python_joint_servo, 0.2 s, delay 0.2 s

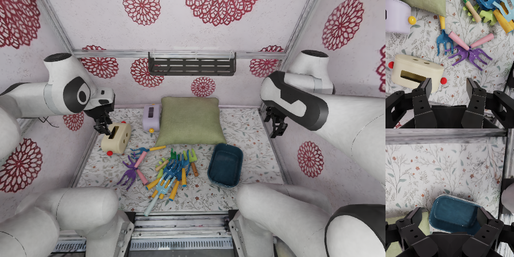R joints -6 -41 -8 -154 -4 112 37, 316 -383 317, -2 2 -100, -100 5 2, 85. L joints 3 -39 1 -156 -2 119 38, 342 320 303, 5 -3 -100, -98 -20 -4, 54. Camera -129 -35 868, 63 -2 -78, -2 -100 1
right.servo_j([-0.104, -0.712, -0.135, -2.683, -0.075, 1.954, 0.654])
right.gripper.move(0.085)
left.servo_j([0.045, -0.688, 0.017, -2.722, -0.030, 2.081, 0.666])
left.gripper.move(0.054)

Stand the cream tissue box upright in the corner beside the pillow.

right.servo_j([-0.177, -0.725, -0.232, -2.723, -0.164, 2.005, 0.540])
left.servo_j([0.093, -0.604, 0.011, -2.784, -0.101, 2.298, 0.479])
